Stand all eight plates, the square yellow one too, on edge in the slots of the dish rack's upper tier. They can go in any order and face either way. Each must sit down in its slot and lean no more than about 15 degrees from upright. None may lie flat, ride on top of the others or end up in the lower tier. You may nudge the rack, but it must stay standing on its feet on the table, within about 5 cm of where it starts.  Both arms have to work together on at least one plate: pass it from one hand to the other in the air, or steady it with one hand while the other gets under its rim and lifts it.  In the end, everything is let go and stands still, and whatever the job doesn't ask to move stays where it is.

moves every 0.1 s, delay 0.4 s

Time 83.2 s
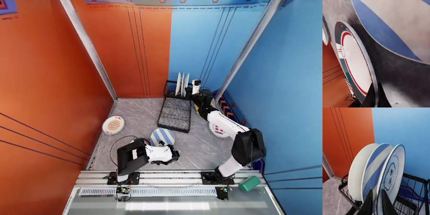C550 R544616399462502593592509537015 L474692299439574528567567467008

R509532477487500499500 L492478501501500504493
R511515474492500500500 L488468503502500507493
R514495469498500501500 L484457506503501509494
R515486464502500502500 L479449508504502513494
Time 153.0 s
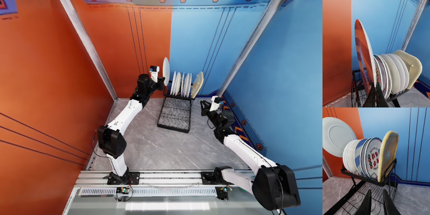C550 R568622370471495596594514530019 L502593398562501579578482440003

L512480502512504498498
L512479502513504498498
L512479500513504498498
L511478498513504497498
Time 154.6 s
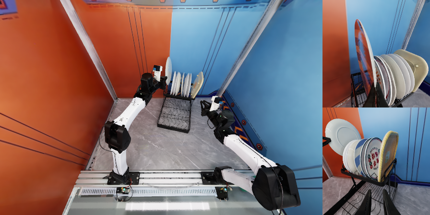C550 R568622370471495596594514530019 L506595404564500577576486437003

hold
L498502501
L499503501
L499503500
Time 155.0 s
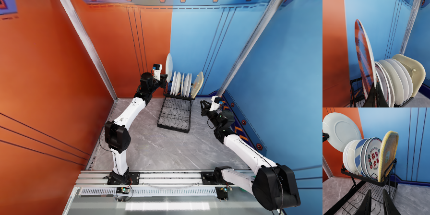C550 R568622370471495596594514530019 L506591403564493576575488435003

L499503500
L499503500
L499503500
L499503500
L500503500
L500503500
L504518501497499503498
L508533503494498505498
L511544504493498507498
L512546504493497508498
L511544504494497508498
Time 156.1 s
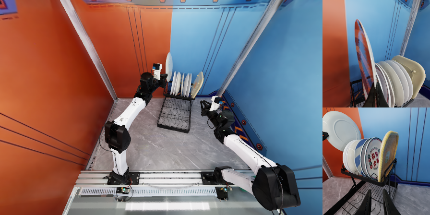C550 R568622370471495596594514530019 L506590403564492577576488436003

L509542506494497508498
L506537507495497507498
L504535507497498507498
L503533506498498506498
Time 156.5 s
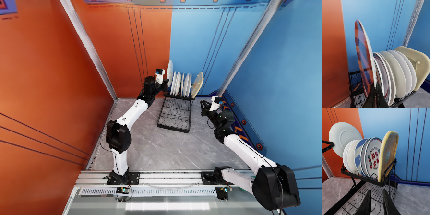C550 R568622370471495596594514530019 L509601403563501578577488438003

L503529505499499506498
L503521504501500504498
L504515504502500504498
L504511503503500503498
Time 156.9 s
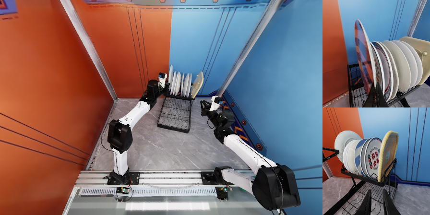C550 R568622370471495596594514530019 L511610404561508579580490440003

L504510503504500503498
L505511503504501504498
L505513503503501504498
L504512503503500504498
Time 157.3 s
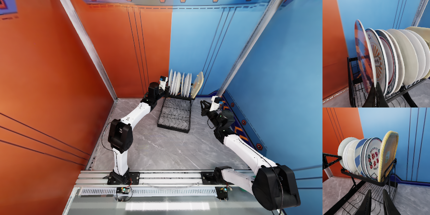C550 R568622371471495596594514530019 L511617404559513579581492441003

L504510503502500503498
L503507503
L503505503
L502505503
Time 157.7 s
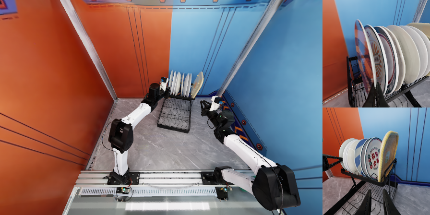C550 R568622371471495596594514530019 L512619404559513580581495441003

L502505503
L502504503
L502503502
hold
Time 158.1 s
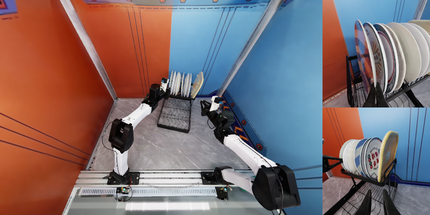C550 R568622371471495596594514530019 L512620404558514580581497441003

hold
hold
hold
L500500500500500500514
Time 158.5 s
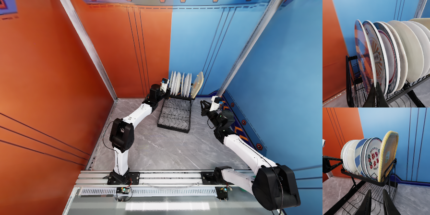C550 R568622371471495596594514530019 L513621405558514580581498441003

L500500500500500500510
L500502500499500500507
L499515499494500502500
L498520500492500503500
L498520500491500503500
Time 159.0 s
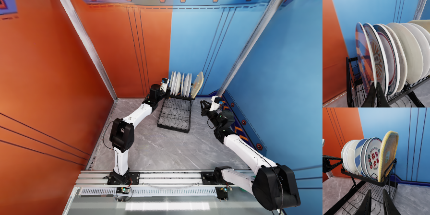C550 R568622371471495596594514530019 L513619405559510580581499441010

L499527500489500504500
L499533499488500504500
L497535496488500505500
L495537493487500505500
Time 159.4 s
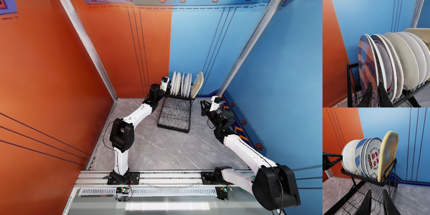C550 R568622371471495596594514530019 L513616405559505580580501441013

L488533484488500504500
L482522475491500503500
L475504465495500501500
L471486462
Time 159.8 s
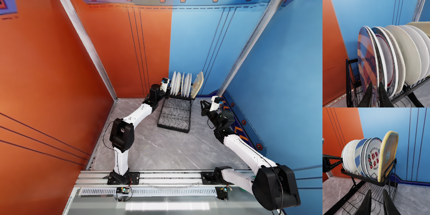C550 R568622371471495596594514530019 L513620405559511580580499441013

L473482469
L474482471501500498500
L476488472501500499500
L477494472
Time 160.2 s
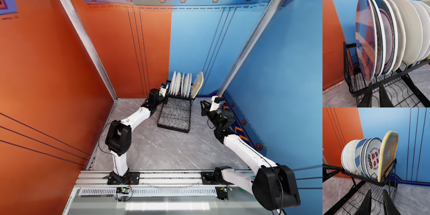C550 R568622371471495596594514530019 L509629397558521578581497441013

L483496480
L485496483500500500500
L486501484500501500500
L486505484
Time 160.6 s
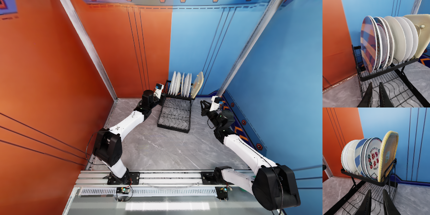C550 R568622371471495596594514530019 L502621387558517580581498442013

L487501486500501500500
L489498488
L491499489501501499500
L491501490
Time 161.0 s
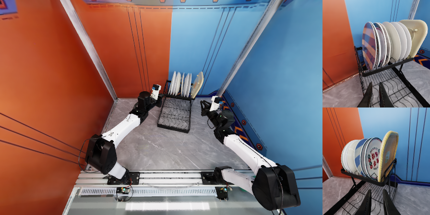C550 R568622371471495596594514530019 L498618382558515580581498442013

L491503490
L490502491500501500500
L491501492
L493503494
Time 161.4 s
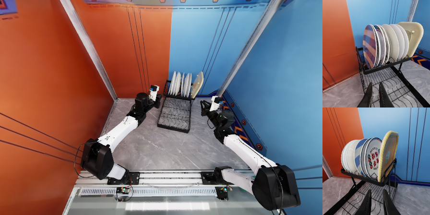C550 R568622371471495596594514530019 L496616379558513580581498442013

L496504496
L497506497
L496507497
L496507497
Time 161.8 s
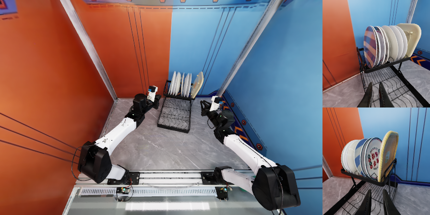C550 R568622371471495596594514530019 L494615377558511581581498442013

L497506497
L498503498
L500501498
L499502499
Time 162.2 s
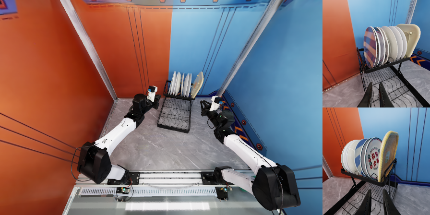C550 R568622371471495596594514530019 L494615377558511580581498441013

L499503500
L499503500
L500503501
L500502500
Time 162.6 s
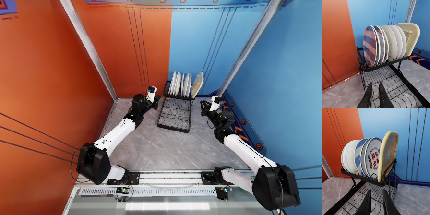C550 R568622371471495596594514530019 L493615376559511580581498441013

hold
hold
hold
hold
